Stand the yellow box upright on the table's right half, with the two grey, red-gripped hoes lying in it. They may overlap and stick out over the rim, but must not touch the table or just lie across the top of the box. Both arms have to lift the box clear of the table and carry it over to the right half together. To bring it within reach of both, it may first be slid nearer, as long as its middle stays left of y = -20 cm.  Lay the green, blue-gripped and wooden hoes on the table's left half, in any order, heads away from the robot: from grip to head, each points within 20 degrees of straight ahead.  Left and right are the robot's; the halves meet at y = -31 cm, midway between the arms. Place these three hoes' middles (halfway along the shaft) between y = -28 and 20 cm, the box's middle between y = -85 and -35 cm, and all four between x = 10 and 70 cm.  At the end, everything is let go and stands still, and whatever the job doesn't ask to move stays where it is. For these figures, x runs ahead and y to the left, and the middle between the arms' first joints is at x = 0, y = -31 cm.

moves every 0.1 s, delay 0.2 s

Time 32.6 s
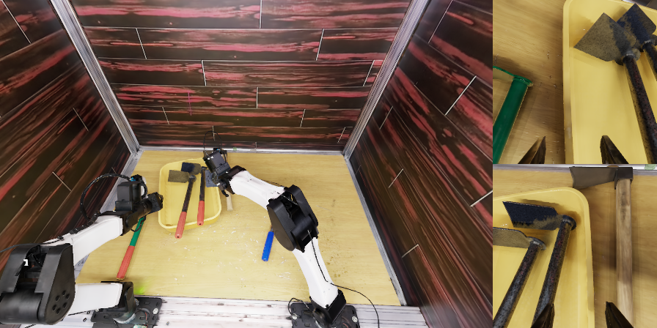C547 R469678396468571563594521526040 L412683371506566575594472518042

R505525500499501495500 L496501505501496501500
R504522500499501495500 L496501504501496501500
R504522500499501495500 L496501504501496501500
R505522500499501495500 L496501505501496501500
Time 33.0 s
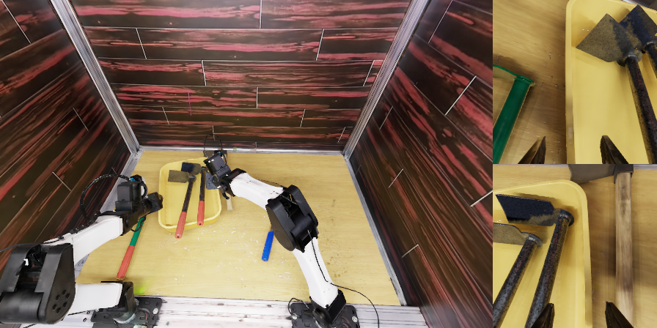C547 R469680396468571563595520526040 L412683371505566575594472519042

R504523499499501495500 L497501504501497501500
R503522498498500496500 L498500503
R502518498498500497500 L499498502
R501509498 L500498501
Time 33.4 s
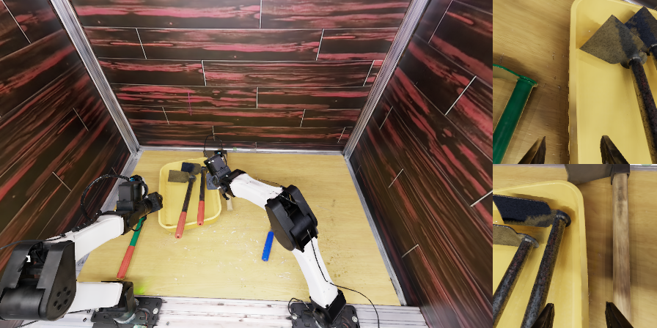C547 R470682396470571564595518525040 L411683372503566575594473521042

hold
R499496500
R499496500
R499497500
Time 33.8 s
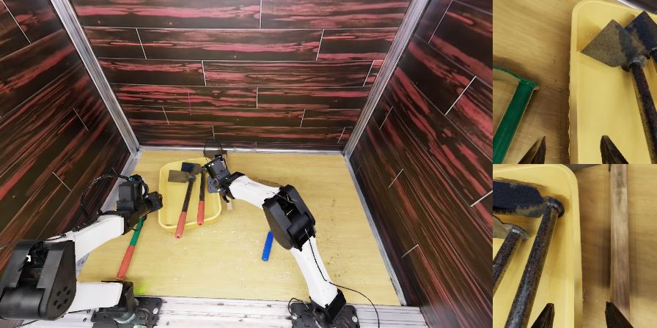C547 R471686396472573562596516524040 L411683373502565576594473522042

R499497500
R499497500
R499497500
R499497500
R499497500
R499497500
R499497500
R499497500
R499497500
R499497500
R499497500
R498508499499500499500 L502511501496501500500
R496519498497500498500 L505523501492502500500
R495526498496500497500 L506530502490502500500
R495534499495500496500 L507529503490503500500
R498534499495500496500 L506517506494502500500
R499530499496500496500 L505509508497502500500
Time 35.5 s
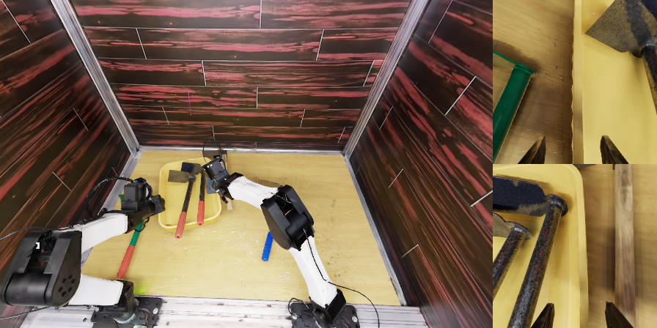C547 R469688396471573562595516525040 L412691372502572569594475523042

R500520499497500497500 L504503508
R500512499 L502499507
R500509500 L501497506
R501509500 L501496506
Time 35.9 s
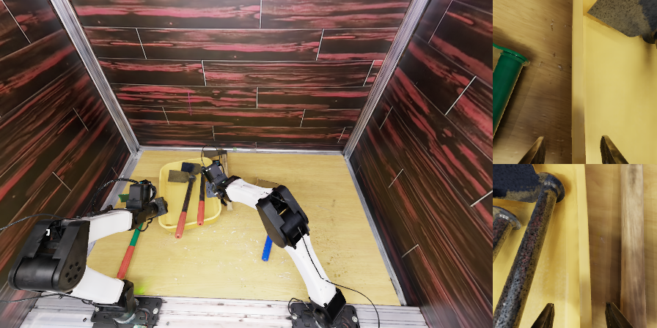C547 R468694395473576560596514525040 L413695372503576565594476523042

R501509500 L501497506
R501510499 L501497506
R501510499 L501498505
R502509499 L500499503
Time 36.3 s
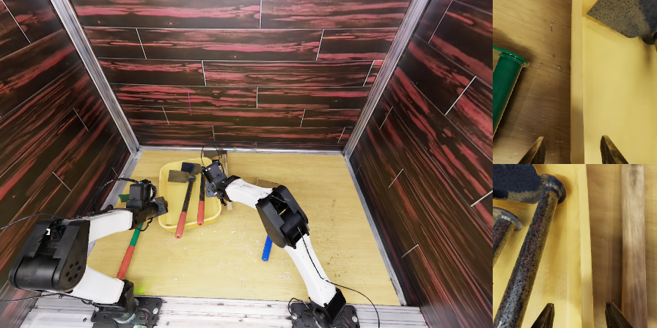C547 R468694395473576560596514525040 L413695372503575566594476522042

R502505499499501499460 L500500501500500500460
R501501500500500500460 L500499501500500500460
R500499500500500500482 L500499500500500500479
R500498500500500501495 L500499500500500500493
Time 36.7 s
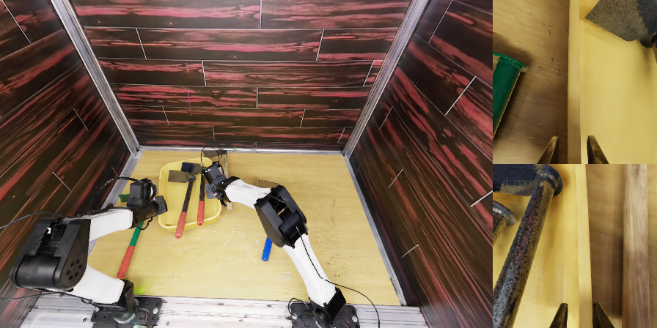C547 R468697395474577558596513525013 L413694373503575566595476522014

R500497499500500500495 L499498499500500500493
R501496499500500500495 L499497497499500500493
R502490498499500500495 L499490496
R504483496499500499495 L499482494
R504469496 L499469494
R504456497 L499455495
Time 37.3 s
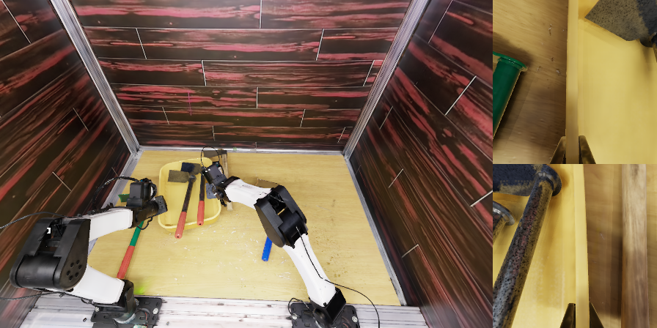C547 R469697395475577558596513525006 L413694373503576565595476523007

R503450501502501501495 L499451502504500501493
R502447506505502502495 L499450510509501500493
R503451510508502502495 L500456515512501500493
R503453513510503502495 L500460518514501500493
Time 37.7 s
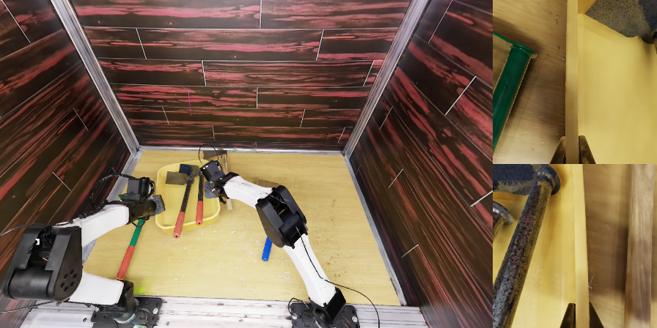C547 R468695392474581552596514526006 L413691369503581559594479525007

R502455515511502503495 L500461519515501501493
R502455515512502503495 L499462519515501501493
R502456515512502503495 L499462519515501501493
R501456515512502503495 L500462519515501501493
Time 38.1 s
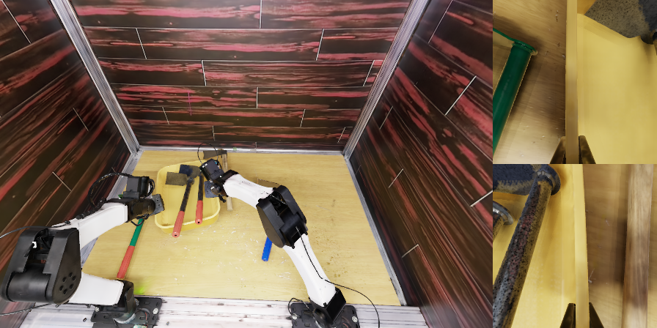C547 R468693391475583550596514525006 L413689368503582556594479526007

R502457515512502503495 L500463520515501501493
R501463514511502503495 L500468519513501501493
R500474511508501503495 L500478516510500500493
R498488507504501502495 L500489511507500500493
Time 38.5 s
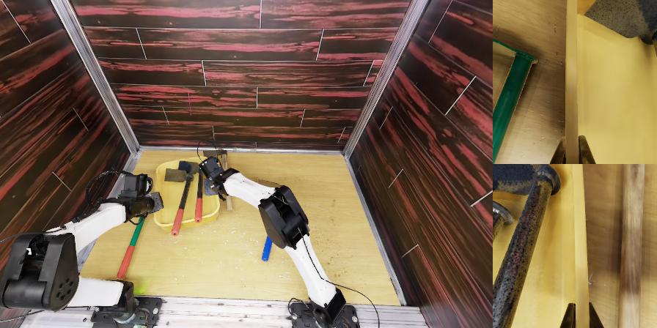C547 R468689392475581553596513525006 L413686369503580559594478525007

R497499503 L500498506503499499493
R497503500 L500501503
R497505499 L499503501
R497505499 L500503501
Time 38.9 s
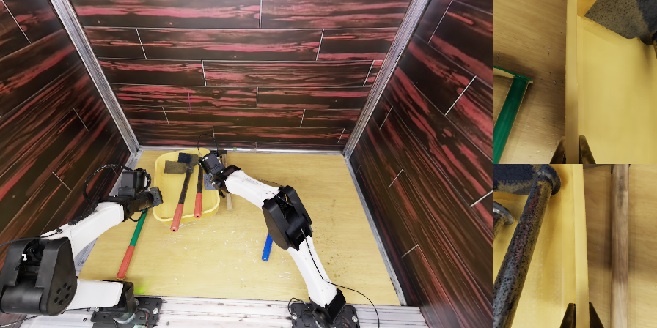C547 R469681395475576559596512525006 L413679373504575566595477521007

R497505499 L500503501
R497505499 L500503500
R497505498 L500503500
R497505498 L500504500
R497505499 L500504499
R498505499 L499504499
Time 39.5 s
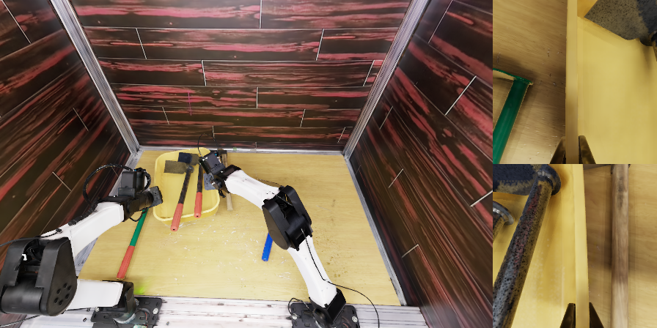C547 R469681395475576560596512524006 L413679373503574567595477521007

R498504499 L500505498
R498504499 L500505498
R498504499 L500504498
R498504499 L500504497
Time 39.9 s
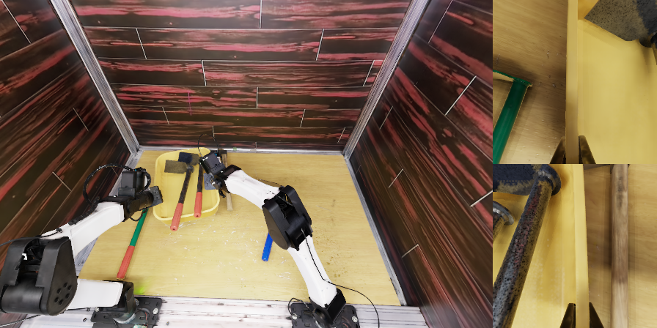C547 R469681395475576560596513524006 L413679374504574567595476521007

R498504499 L500504497
R499503499 L500503497
L500502498
hold
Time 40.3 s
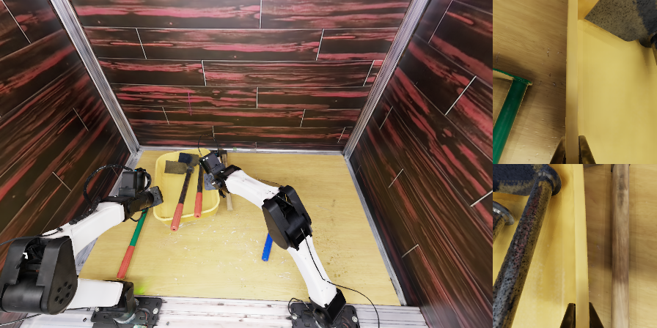C547 R469682395475577559596513524006 L413680373503574567595476521007

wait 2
R503488498 L501494496498500500493
R506476496 L502489492496499500493
R516459493500502501495 L510473491496499500493
R526441490502503501495 L518456491
R544433487505506502495 L534448492500502502493
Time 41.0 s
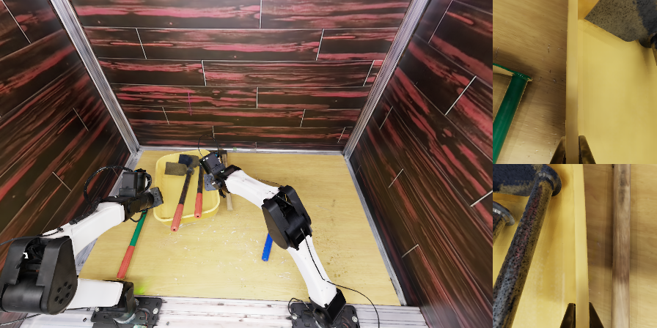C547 R469683395475578558596513524006 L414680373504575566594476522007

R559431484508509503495 L546448492503503502493
R572446477508510503495 L557462490503505502493
R574462473506510503495 L560477489501505502493
R572477471504509503495 L559488488500505503493
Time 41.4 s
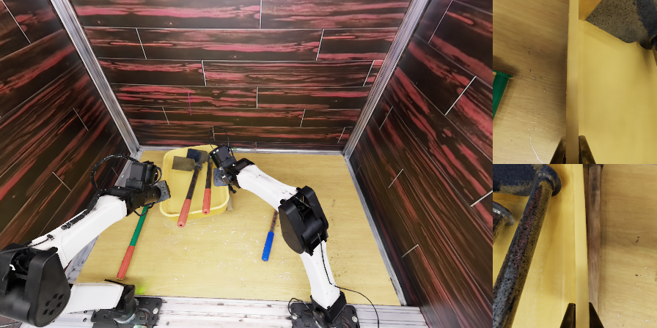C547 R483671390478578558597513519006 L427668371506575566595476518007

R571483471504509502495 L559493490499505504493
R570487470504508502495 L560495492500505504493
R570487470504506502495 L560495492501505505493
R569487471504506502495 L558494492501505506493
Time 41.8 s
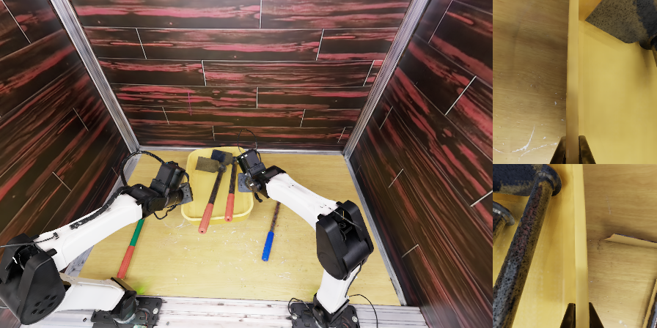C547 R508667379485579560599512509006 L450665367514575565596475508007

R566488471504505503495 L556494493502505507493
R563490469504504503495 L556495493501505507493
R562492467503503503495 L556498491501506508493
R560494467502502503495 L555500490500506508493
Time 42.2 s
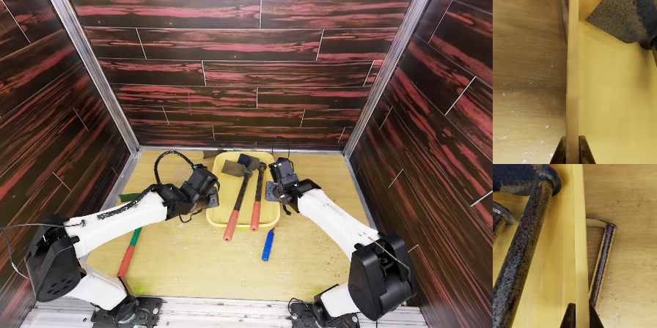C547 R533666369492579561599511498006 L473664363522574563597474497007

R557494468502501503495 L554502490500506509493
R554495469502499504495 L553503490500506510493
R552495470503498504495 L553504490500507511493
R549496473504497504495 L553505490500507511493
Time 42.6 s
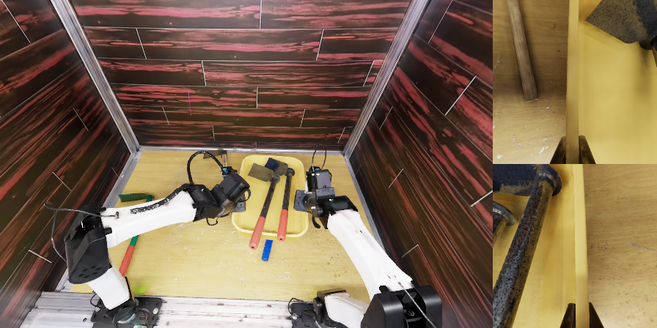C547 R557665359499578562599511487006 L497664359529574561595473487007

R547497476505496505495 L552507490501507512493
R547503480506496505495 L553512491501506510493
R547509483507496504495 L555516492502506509493
R543524485508497504495 L551530493502506508493
